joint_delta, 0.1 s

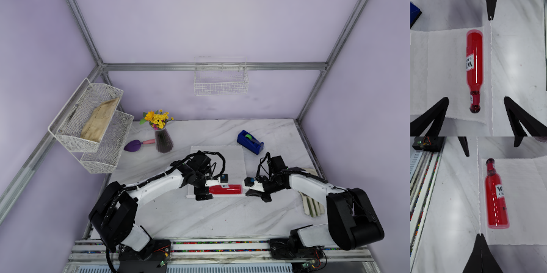R joints 12 81 38 -36 -43 -73, 207 -137 69, -1 70 -72, 100 0 -1, 0. L joints -42 88 57 -35 14 47, 230 37 104, 13 -46 -88, -99 0 -15, 93. Camera -128 65 882, 64 -1 -77, -1 -100 0

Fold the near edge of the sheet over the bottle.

R500500500500499501499 L500501501497502504501
